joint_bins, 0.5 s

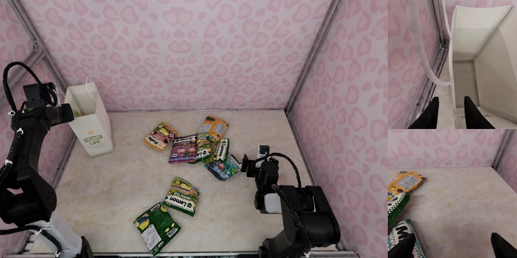R joints -2 90 18 54 3 0, 383 -325 91, 94 -7 -32, -7 -100 1, 93. L joints 17 104 102 -40 0 0, 488 451 263, 70 21 -68, 29 -96 0, 35. Camera -116 -66 880, 64 1 -77, -1 -100 -1

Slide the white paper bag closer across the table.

128 128 128 128 128 128 255 128 132 129 131 128 128 93
